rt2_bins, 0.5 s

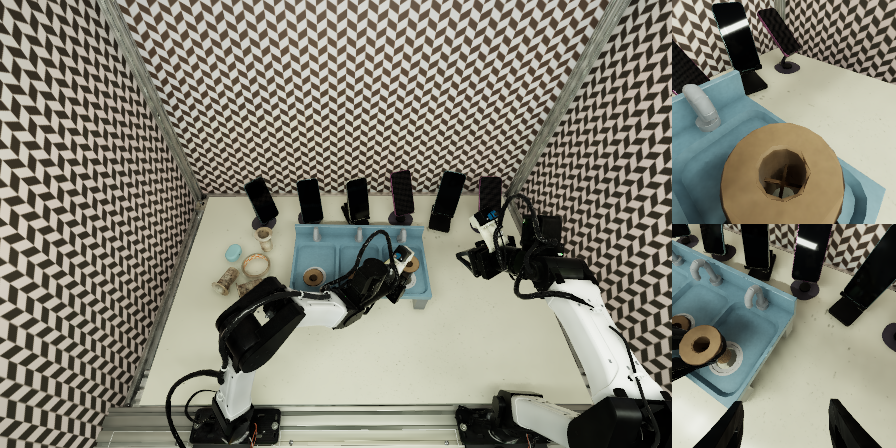R 335 -254 228, 65 38 -66, 50 -87 -1, 55. L 342 -111 127, 60 -73 -33, -77 -63 0, 27. Camera -117 67 892, 63 1 -78, 0 -100 -1

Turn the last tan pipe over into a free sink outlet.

0 128 128 127 129 128 128 104 128 128 117 132 130 128 227
